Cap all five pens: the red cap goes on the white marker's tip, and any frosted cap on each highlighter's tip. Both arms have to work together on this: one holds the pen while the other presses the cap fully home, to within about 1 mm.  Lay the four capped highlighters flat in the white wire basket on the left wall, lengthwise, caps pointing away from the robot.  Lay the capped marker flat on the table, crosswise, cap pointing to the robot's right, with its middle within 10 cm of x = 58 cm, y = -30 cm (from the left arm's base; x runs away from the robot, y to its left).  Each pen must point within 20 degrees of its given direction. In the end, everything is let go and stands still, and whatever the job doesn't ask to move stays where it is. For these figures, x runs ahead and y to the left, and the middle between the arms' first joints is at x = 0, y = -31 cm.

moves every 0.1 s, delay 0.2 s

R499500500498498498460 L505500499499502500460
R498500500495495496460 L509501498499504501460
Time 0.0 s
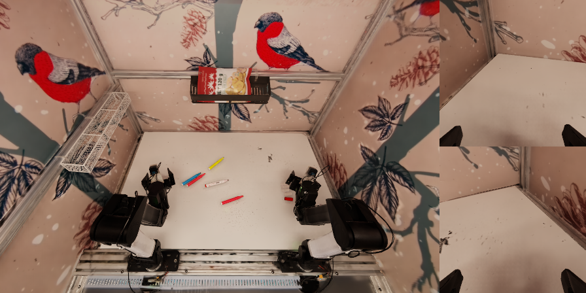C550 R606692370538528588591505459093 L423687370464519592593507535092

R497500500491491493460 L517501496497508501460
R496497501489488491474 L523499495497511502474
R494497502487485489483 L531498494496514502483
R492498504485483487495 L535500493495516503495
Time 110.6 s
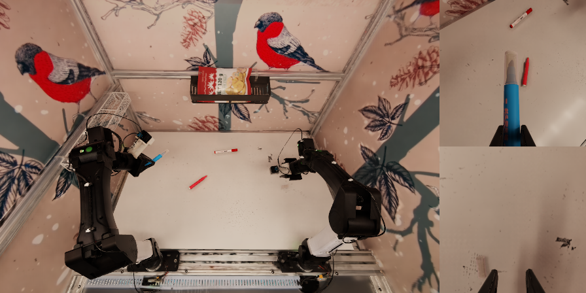C550 R573692367467590528489467594027 L435642353541576551578499438014

R529527481474498500500 L458481498501484508490
R524525479477499500500 L466486500500487507490
R514534475480498500500 L465488500499487506490
R504541474484497501500 L462491501498485505490
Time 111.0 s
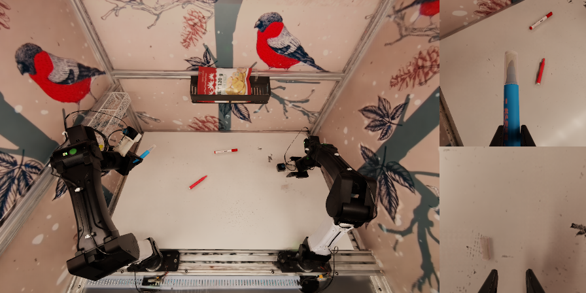C550 R585697369469594516489480597027 L425634352528575560586507450014

R501550477486497502500 L454487501499483505490
R500547476486498502500 L463492502499486504490
R499535478488499502500 L462492502499486504490
R498522481489499501500 L460491502499485504490
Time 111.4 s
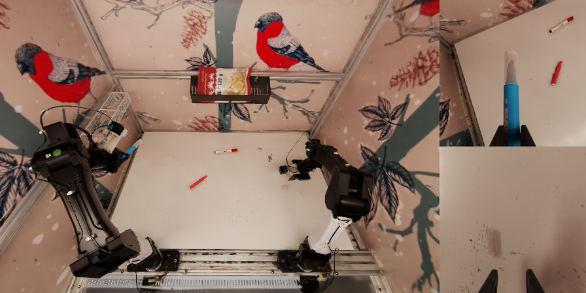C550 R588704367469595510488486598027 L415626351517573567591514462014

R497517480489499501500 L452485502500482505490
R497517478488499502500 L460491503499485503490
R497516477488499502500 L458496502498485504490
R496516477488499502500 L453499502496485504490
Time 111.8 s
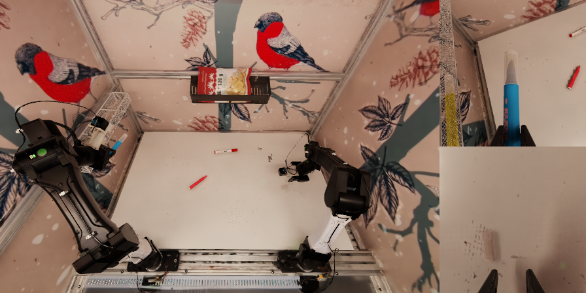C550 R588707368469595510487485598027 L405620350505570571594520474014

R496515478489500502500 L452500502496486505490
R497510481491500501500 L448504504495486507490
R498505488494500501500 L447510503493487508490
R499501495 L451510503493489508490
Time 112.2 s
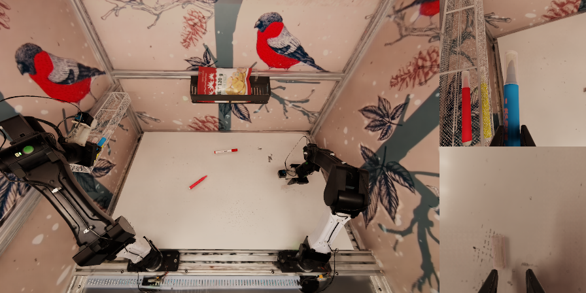C550 R588711364468595504487491599027 L395616350494570571596525485014

L448511503491489510490
L447513503490489512490
L456517504485492514490
L466521504481494514490
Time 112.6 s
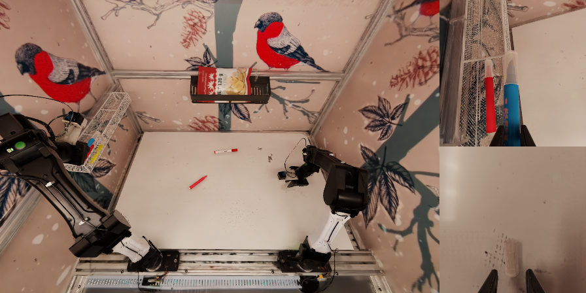C550 R587712362468595500487496599027 L385617350484572567595530491014

R500499502 L475519505481496513490
R501499502 L482518505483497511490
L484518506487496506490
R500499502 L484519510491495501490
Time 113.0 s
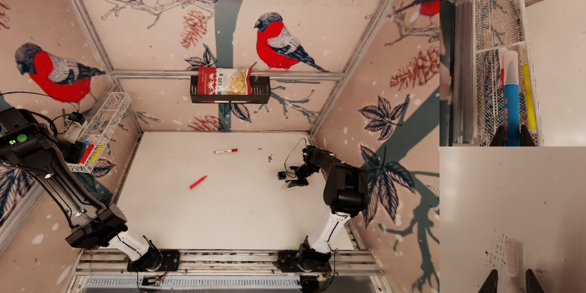C550 R587712362468595500487496599027 L378621351474578557591539489014

L484520514494495498490
R500499502 L485521516496495496490
L487517513497495497490
L489514512499494495490
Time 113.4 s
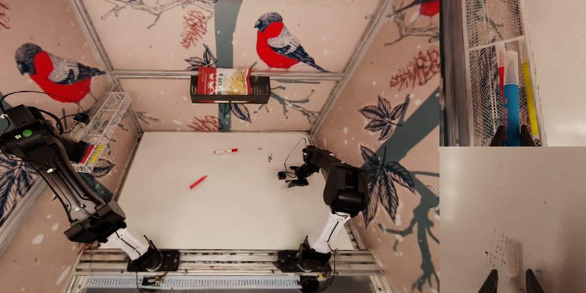C550 R587712362468595500487496599027 L377624353473582551591539486014

R500499502 L490513512501494492490
L490515513503494487490
L491516514505494483490
L491516511505493484490
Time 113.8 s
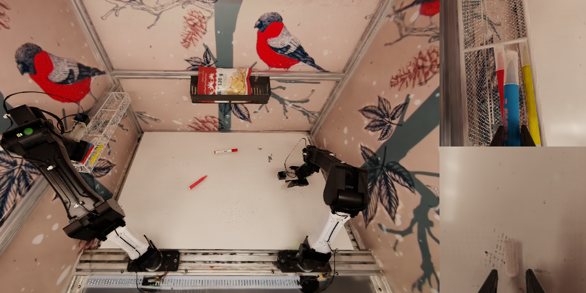C550 R587712362468595500487496599027 L377626354476583551593534488014

L492515511506493483490
L493516511506494482490
L492518512506494481490
L491519511503495485490
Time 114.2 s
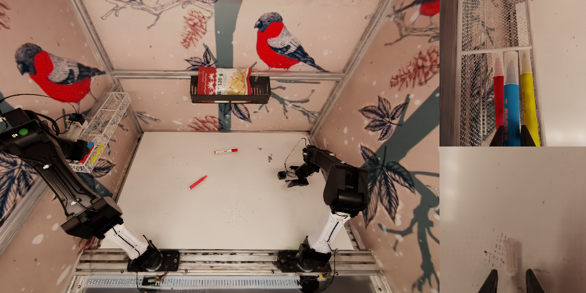C550 R587711362468595500487495599027 L377628356486582555598521494014

L492518511501497490490
L492514509500497494490
L490513508499497496490
L489512507499497497490
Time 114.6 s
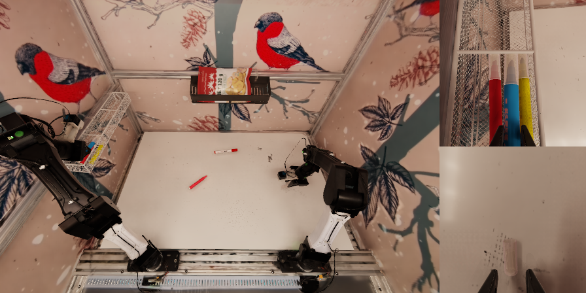C550 R587711362468595500487495599027 L377629357494581559599510497014

L489511507499497497490
L490511506499498498490
L492509504
L495504502
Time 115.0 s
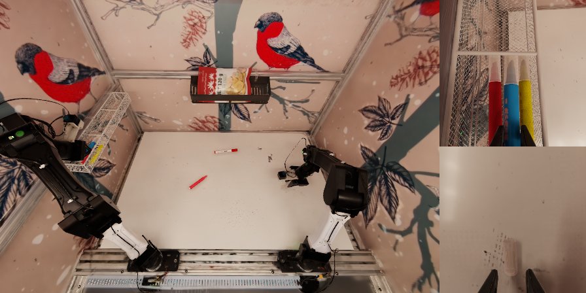C550 R587711362468595500487495599027 L376631358495581558600507498014

L498500501
hold
hold
hold
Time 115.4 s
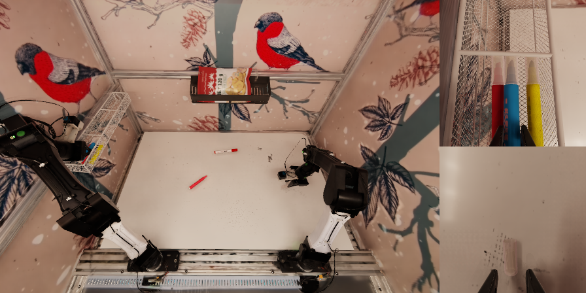C550 R587711362468595500487495599027 L375633359496582558600506499014

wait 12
L501499499500500500514
L501499499500500500509
L501498498500500500507
L501498498
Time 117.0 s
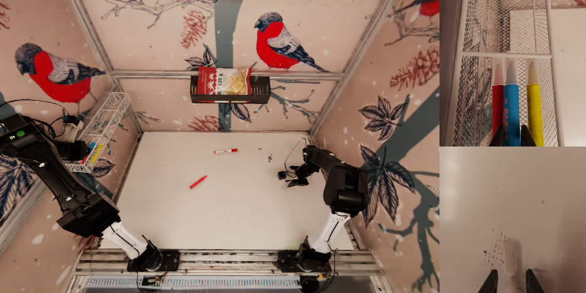C550 R587711362468595500487495599027 L374632359495581558600507499020

L506489494502500503500
L510482491503500504500
L516473486505500507500
L520464482507500509500
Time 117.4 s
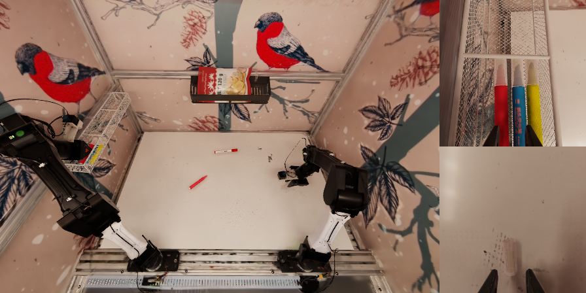C550 R587711362468595500487495599027 L375631359495581559600507499023

L525460480509500511500
L528461480509500511500
L534473492506505507500
L537484505504510504500
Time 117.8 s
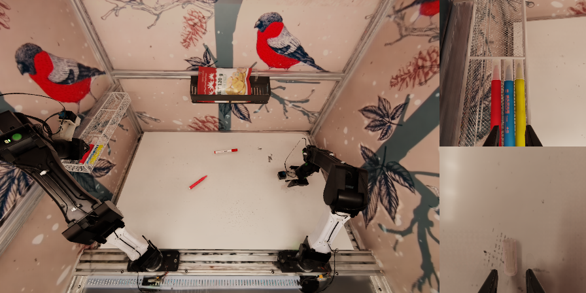C550 R587711362468595500487495599027 L379622355489576564599515500023

L530495512501511501500
L531501515500512500500
L535502517500513500500
L542503520500516500500
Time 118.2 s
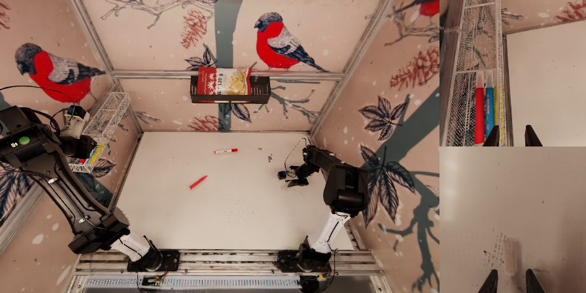C550 R587711362468595500487495599027 L391614354490571569597521492023

L531503514500512500500
L528508511501510500504
L530514511501510500500
L528513510502509500500
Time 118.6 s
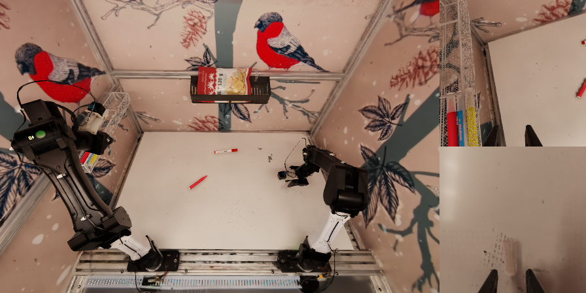C550 R587711362468595500487495599027 L403616359501572569595520478023

L526515511504508501500
L522520510504506501500
L516516508504504501500
L517516510504505501500
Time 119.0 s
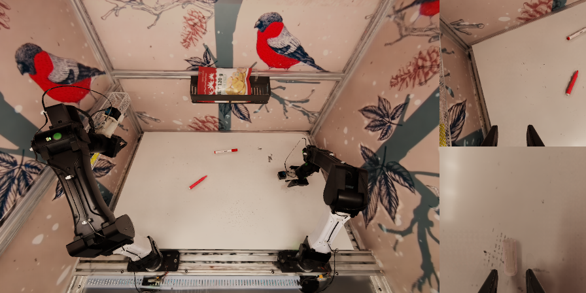C550 R587711362468595500487495599027 L411621361509574567593518469026

L517519511505505501500
L518522509504505500500
L520524509504505500500
L521524511505505500500
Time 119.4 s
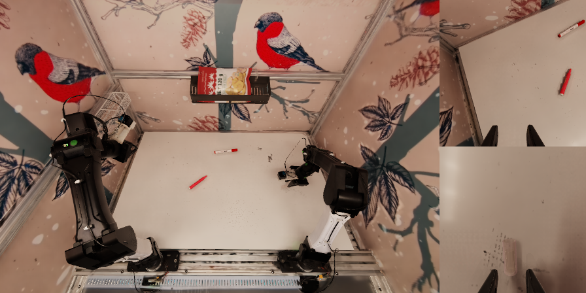C550 R587711362468595500487495599027 L419631362515574565591515462026

L524528511504506500500
L524529511504506500500
L523529511505506500500
L524530511505506500500
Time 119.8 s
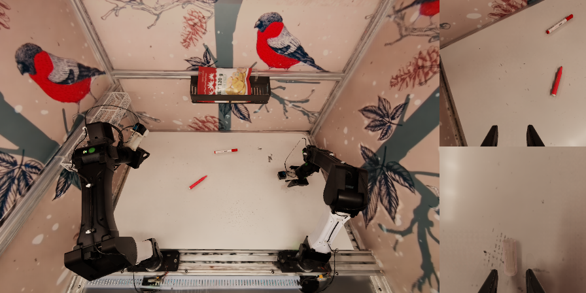C550 R587711362468595500487495599027 L427642363521574563588513455026

L517519510505504500500
L518519511505504500500
L519522511506504500500
L525531509504505499500
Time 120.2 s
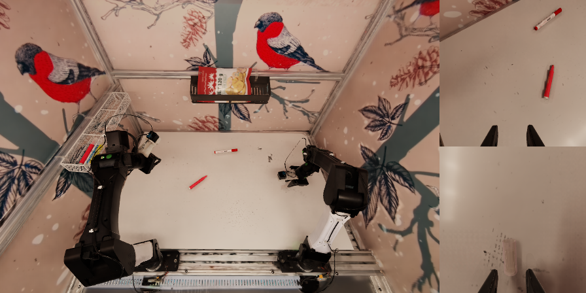C550 R587711362468595500487495599027 L435652364527574561585511449026

L518523508504504499500
L518520510505504500500
L520522511505504499500
L526531509504506499500
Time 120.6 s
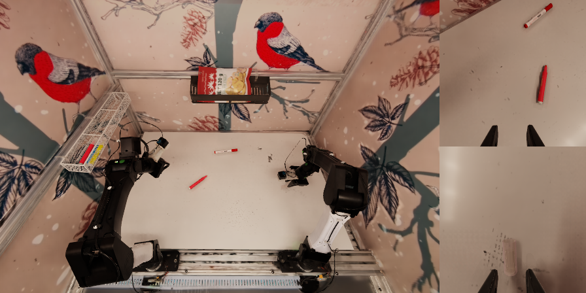C550 R587711362468595500487495599027 L442661365532574559582510444026

L519524508503504499500
R501501501500498500500 L518525510504504499500
R502502502500497500500 L520527512504505499500
R502503503499495500500 L526537510502506498500
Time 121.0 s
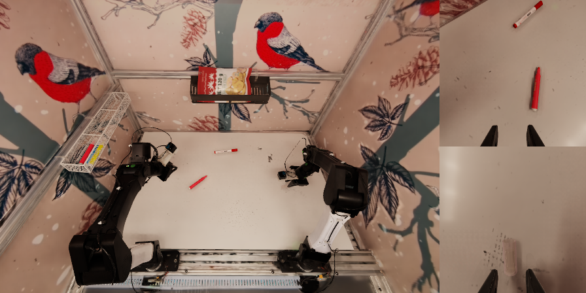C550 R587711362468595500487495599027 L449669366536573558579509439026

R501503501499496500500 L520530509502505498500
R501502498498497500500 L521528509503504498500
R500500496 L523527510504505498500
R500500496 L529534509503507497500
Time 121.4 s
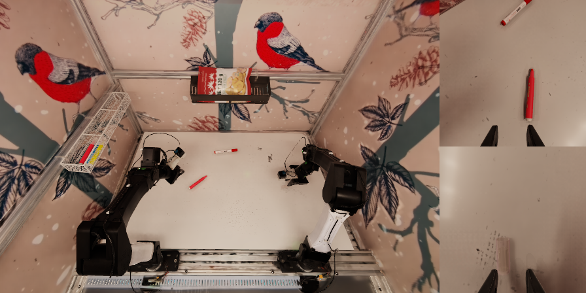C550 R588712364467595500484494598027 L456679367541573555575507434026

R500500496 L521528507502505498500
R501501496 L520528507503505497500
R501501496 L522527508504506497500
R501501497 L525532507503507497500
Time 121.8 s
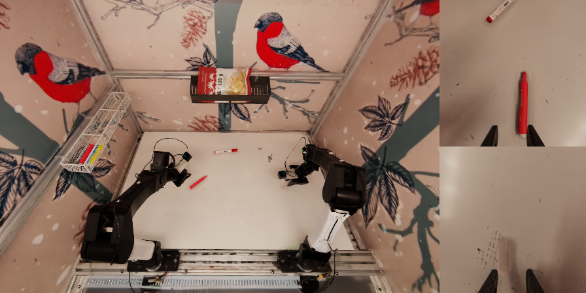C550 R588712364467595499483495598027 L462688368545573552572506430026

L521528504502506497500
L515523503503504497500
L510518503504502497500
L508519501503502497500
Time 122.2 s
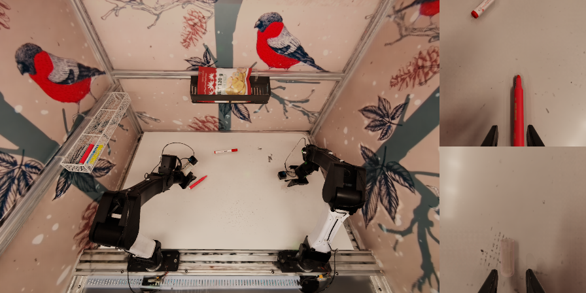C550 R587712363467594498482496598027 L468699370548572550568505427026

L507519499502502497500
L506515499502502498500
L506513498502502498500
L506511498502502498500
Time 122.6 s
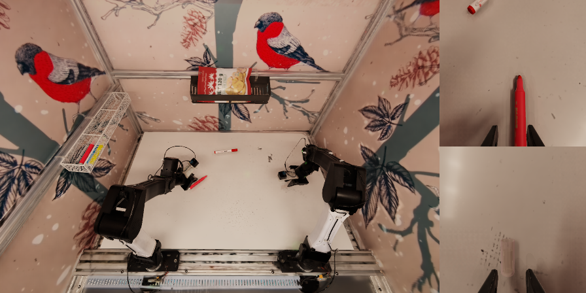C550 R588712363467594498482496598027 L469704371549571551568506427026

L506512497
L506513496
L506512495
L506510495
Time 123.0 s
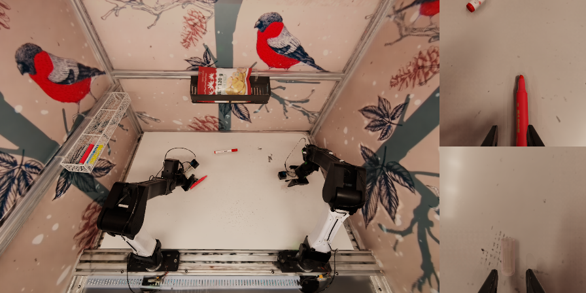C550 R588712363467595498482496598027 L469706372549570552568507427026

L506507495
L505505495
L505505494
L504506494
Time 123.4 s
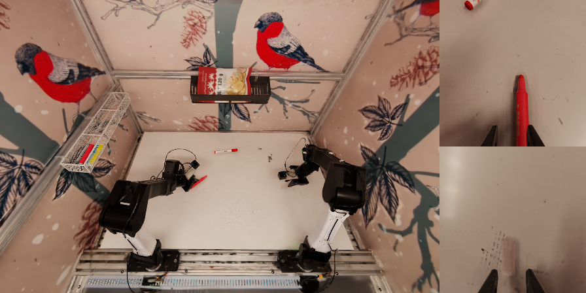C550 R588712363468595498482496598027 L470708372549570552568507427026

L504506494
L504505494
L503503497
L502500499
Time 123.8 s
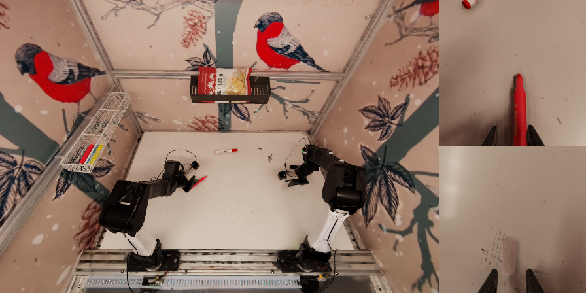C550 R588712363468595498482496598027 L470709371550570552567507426026

hold
hold
hold
hold
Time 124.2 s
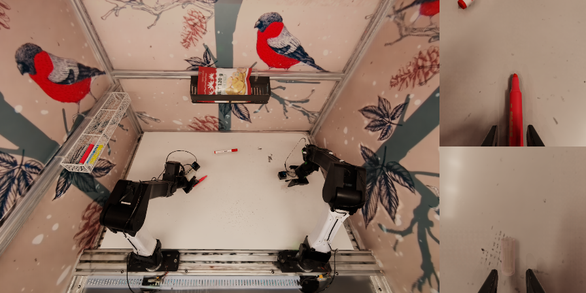C550 R588712363468595498482496598027 L471709371551569551567506426026

R499502500 L499503498498500500500
R499504499499500500500 L499505497
R498508498498500500500 L499509496497500500500
R498511496496499501500 L499512495496500501500
R498511496497499501500 L499510496496500501500
R499510496497500501500 L499509497497499501500
R498509497497500500500 L499509497497499501500
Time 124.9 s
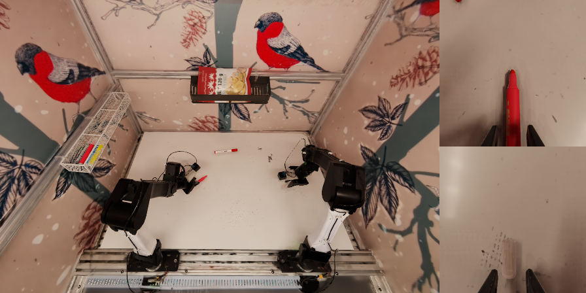C550 R588713362467594497482497598027 L471711370551570549566504425026

R498509497497500500500 L499509497497500501500
R498511496496500501500 L498509497497500501500
R499511496496500501500 L498509497497500501500
R498510496497500501500 L498508497497500501500
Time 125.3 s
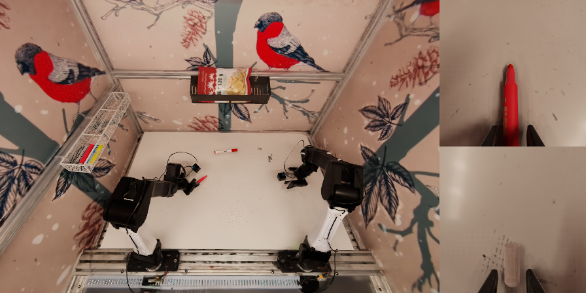C550 R588716362467594493482501598027 L471714369551572547566502425026

R498507497 L498506498
R499504498 L499503499
R498503498 L499503499
R498503498 L499503499
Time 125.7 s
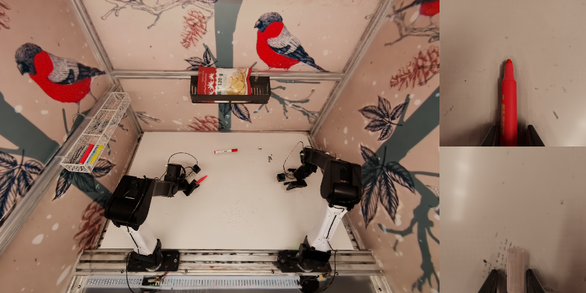C550 R587718361466594491482503598027 L471716369551573546566501425026

R498503498 L499503499
R498503498 L498503499
R498503498 L498503499
R499503498 L498503498
R499503498 L499503498
R499503498 L499503498
R499503498 L499503498
R500503498 L499502499
R500503499 L499502498
R500503498 L499502498
R500503498 L499502498
R500503498 L499503498
R500502499499499499473 L499502498499499501474
R500502499499499499473 L498501498499499500474
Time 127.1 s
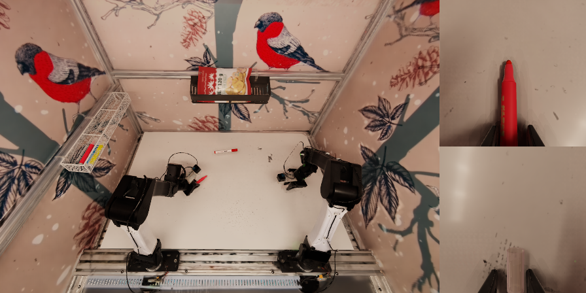C550 R587718361466593491483503598027 L471716369551573546566501425026

R501501497499499499486 L499500499499499500487
R500500497499500499486 L499500499500499500487
R500500498499500499486 L500499499500499500487
R501499498
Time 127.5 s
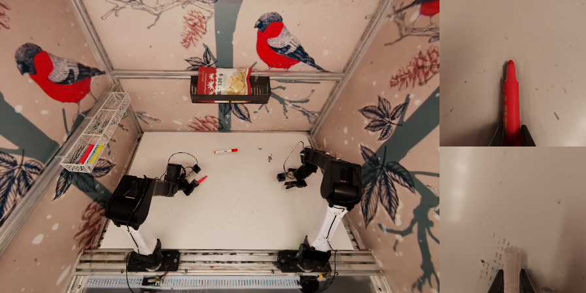C550 R587718361465594492483502598014 L471716369551573546566501425014

R501489500503499498490 L499488501503499500490
R501480503506499498490 L499477504507499499490
R501462507513500497490 L501457507513499498490
R500444514519500496490 L504437511520499497490
R489438517524500497490 L507434513519502496490
R478443516525500498490 L509443510514504495490
R472458510520501500490 L509460505507505496490
